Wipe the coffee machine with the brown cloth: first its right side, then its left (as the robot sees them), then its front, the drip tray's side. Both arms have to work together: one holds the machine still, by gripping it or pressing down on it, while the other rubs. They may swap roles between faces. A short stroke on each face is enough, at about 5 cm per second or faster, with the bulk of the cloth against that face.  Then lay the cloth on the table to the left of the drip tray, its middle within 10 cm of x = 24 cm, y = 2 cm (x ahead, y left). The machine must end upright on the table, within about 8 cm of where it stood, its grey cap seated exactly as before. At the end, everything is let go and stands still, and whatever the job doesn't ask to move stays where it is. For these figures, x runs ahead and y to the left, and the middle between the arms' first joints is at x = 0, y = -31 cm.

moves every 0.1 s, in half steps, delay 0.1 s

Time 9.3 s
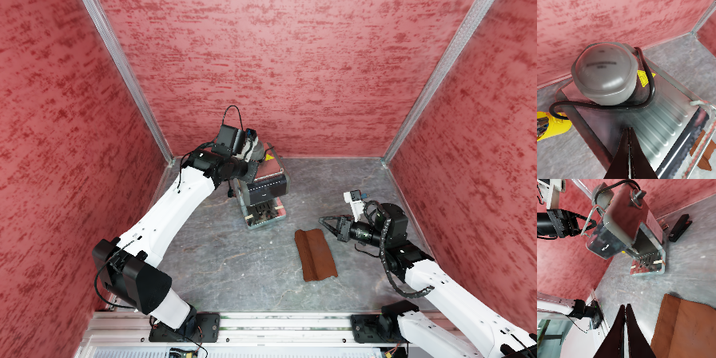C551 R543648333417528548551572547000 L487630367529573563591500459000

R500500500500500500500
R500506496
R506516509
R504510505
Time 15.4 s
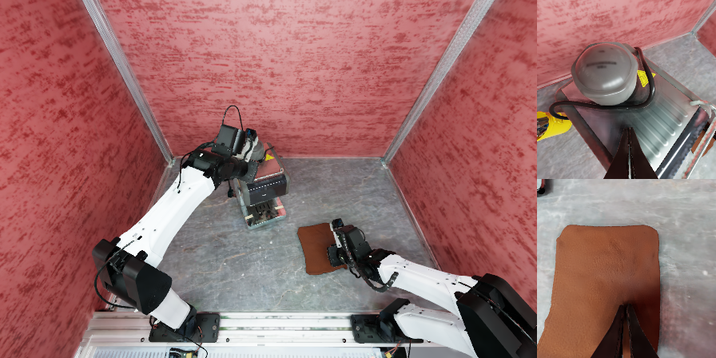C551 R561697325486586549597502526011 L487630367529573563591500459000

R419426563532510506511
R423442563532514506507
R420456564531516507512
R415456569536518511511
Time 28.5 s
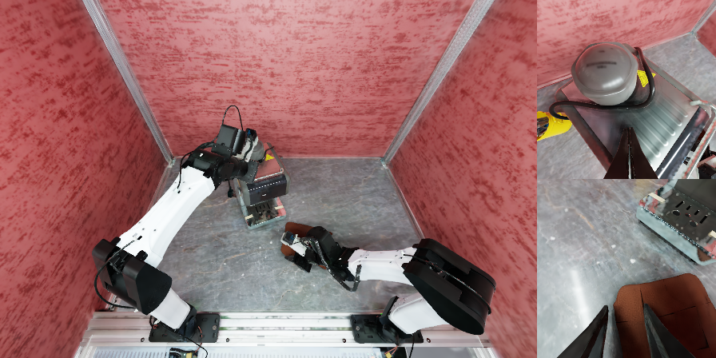C551 R521696319436570532534489593040 L487630367529573563591500459000

R510510431505434508500
R513510430503436507500
R513508433500442507500
R514512436499448506500
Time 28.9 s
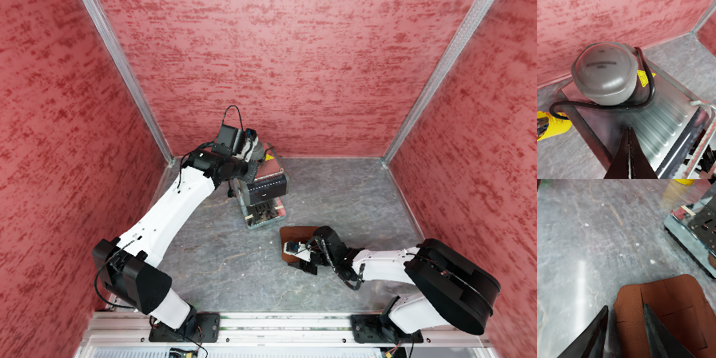C551 R522695314428567518510484598040 L487630367529573563591500459000

R514514443495462504500
R516516444492466502500
R517516447490468501500
R518516448490470501500
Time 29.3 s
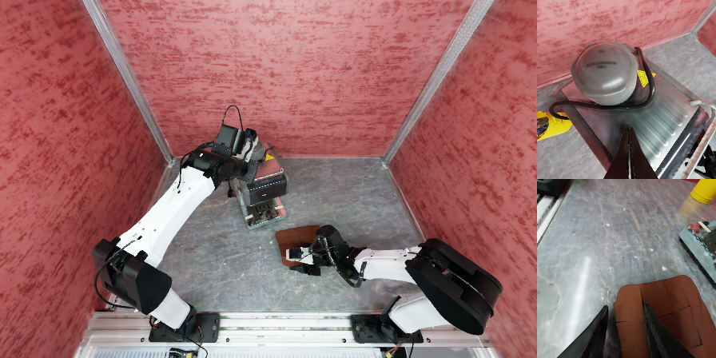C551 R522695311425566510496481598040 L487630367529573563591500459000

R518514448491470504500
R517514447491470504500
R515514453489476503500
R515514457487480502500
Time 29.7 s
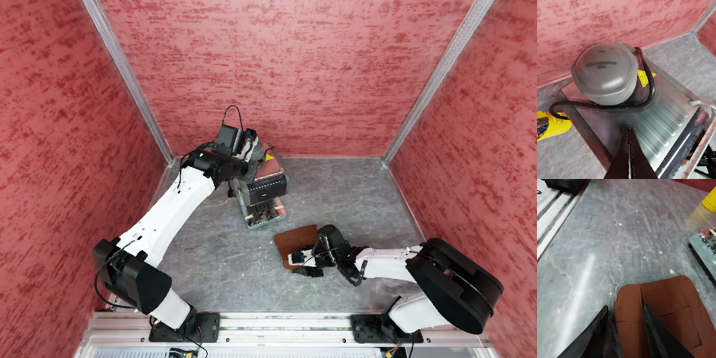C551 R523695308424565503486478597040 L487630367529573563591500459000

R514514462486486500500
R512512465486490500500
R511512467486492500500
R510512469486492500500
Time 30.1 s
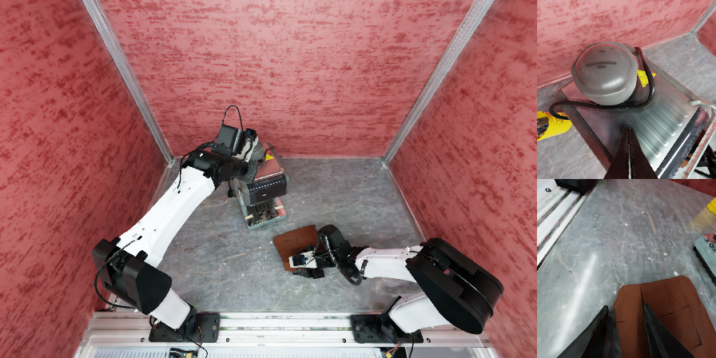C551 R524696308424565502484478596040 L487630367529573563591500459000

R510512469486492500500
R510512469486492500500
R510512469486492500500
R510512469486492500500
R511512471486494500500
R509510478488496500500
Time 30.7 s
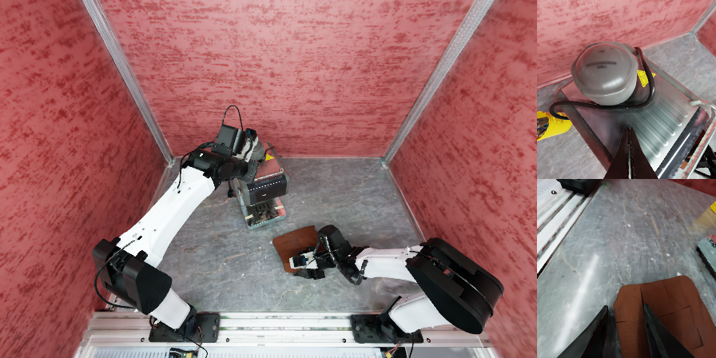C551 R524696306423564498481480596040 L487630367529573563591500459000

R507508485491498499500
R504506490494498499500
R504506493
R503506495
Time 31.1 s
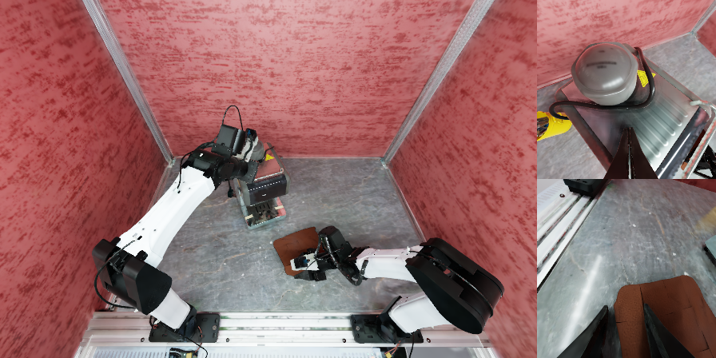C551 R525696304424564496480483597040 L487630367529573563591500459000

R502506497
R502504497
R502504497
R502504497
R502504497
R502504497
R501504498
R501504498
R501504498
R501504498 L494458482503500499500
R501504498 L492416464
